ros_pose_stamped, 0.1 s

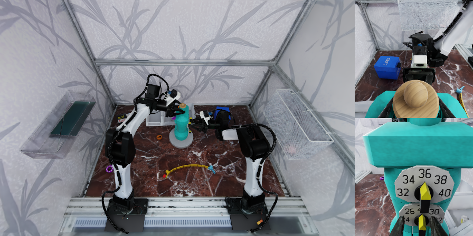R 414 -36 180, 4 100 0, 100 -4 -1, 29. L 423 23 301, -1 -97 -25, -100 1 0, 38. Camera -120 57 887, 63 -1 -77, 0 -100 1
right_pose: {position: {x: 0.4138, y: -0.0358, z: 0.1804}, orientation: {x: -0.510, y: -0.490, z: -0.508, w: 0.493}}
right_gripper: {position: 0.0292}
left_pose: {position: {x: 0.4231, y: 0.0228, z: 0.3008}, orientation: {x: 0.556, y: -0.560, z: 0.432, w: 0.437}}
left_gripper: {position: 0.0383}

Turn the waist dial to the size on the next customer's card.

right_pose: {position: {x: 0.4195, y: -0.0359, z: 0.1718}, orientation: {x: -0.521, y: -0.482, z: -0.502, w: 0.494}}
right_gripper: {position: 0.0299}
left_pose: {position: {x: 0.4231, y: 0.0227, z: 0.3007}, orientation: {x: 0.556, y: -0.560, z: 0.432, w: 0.437}}
left_gripper: {position: 0.0337}
